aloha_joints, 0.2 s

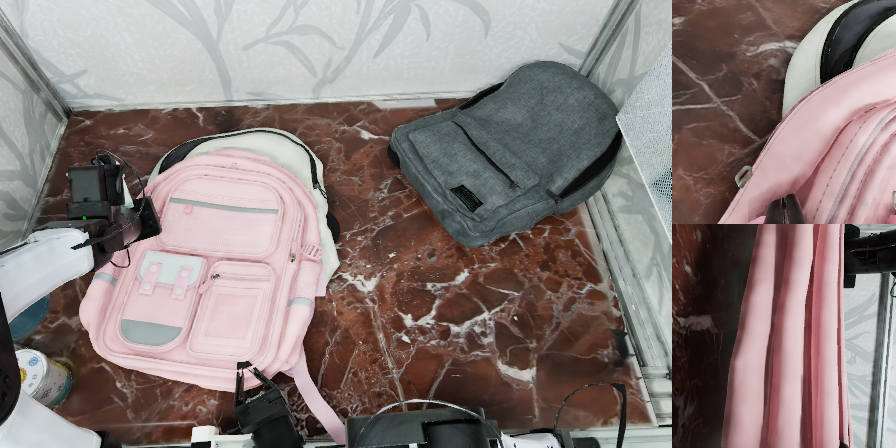R joints 91 128 47 66 64 -76, 142 114 65, 89 43 -13, 11 7 99, 42. L joints 1 100 54 -6 -7 -14, 424 331 65, 60 13 -79, 28 -96 5, 0. Camera -7 -26 789, 48 0 -87, -4 -100 -2
[0.018, 1.750, 0.941, -0.100, -0.129, -0.246, 0.00, 1.592, 2.239, 0.816, 1.146, 1.114, -1.332, 0.45]

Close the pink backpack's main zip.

[0.086, 1.823, 1.185, -0.383, -0.003, -0.079, 0.00, 1.592, 2.239, 0.816, 1.146, 1.114, -1.332, 0.01]
